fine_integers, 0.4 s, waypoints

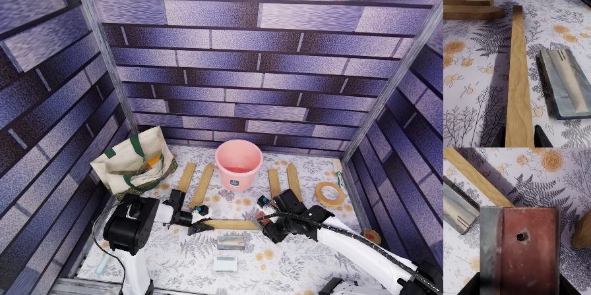R 227 -139 115, 32 28 -91, 66 -75 0, 62. L 277 88 24, -2 -91 -42, -100 2 1, 27. Camera -115 51 885, 70 -1 -71, -1 -100 1
22746,-13855,11462,-27364,-10415,-6087,6214,27686,8783,2446,15063,-15318,9479,2666

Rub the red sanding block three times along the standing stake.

16289,-12871,8756,-26125,-12666,-5711,4262,27522,8811,3838,15117,-15258,9328,5549
